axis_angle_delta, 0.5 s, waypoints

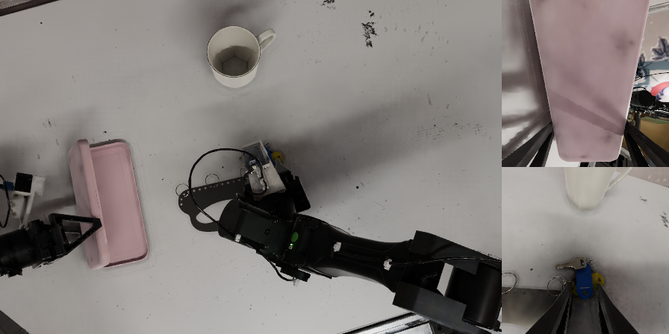R 344 -24 19, 73 -11 -68, 3 -98 18, 35. L 331 288 65, 5 -90 -44, -2 -44 90, 90. Camera 189 55 1197, 14 -4 -99, -29 -96 0

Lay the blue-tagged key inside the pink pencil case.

right position: 0.0 0.0 0.2; rotation: 0.96 0.20 0.21 0.1; gripper: 3.4
left position: 0.0 0.0 0.0; rotation: -0.60 0.80 0.02 0.1; gripper: 7.9
